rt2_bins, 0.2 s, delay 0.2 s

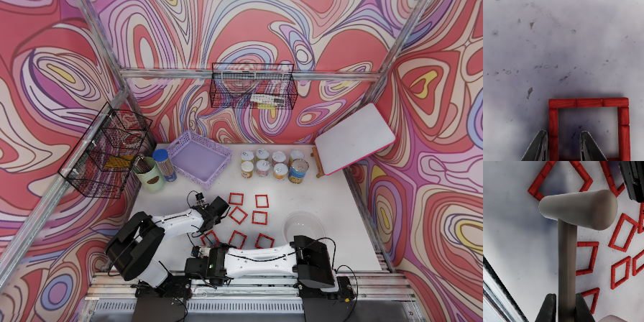R 101 69 92, 50 -3 -86, 84 -24 49, 12. L 266 171 21, 44 18 -88, 39 -92 1, 29. Camera -101 17 896, 63 0 -78, 0 -100 1

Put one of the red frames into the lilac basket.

0 128 128 128 128 128 128 255 128 128 128 129 129 128 178
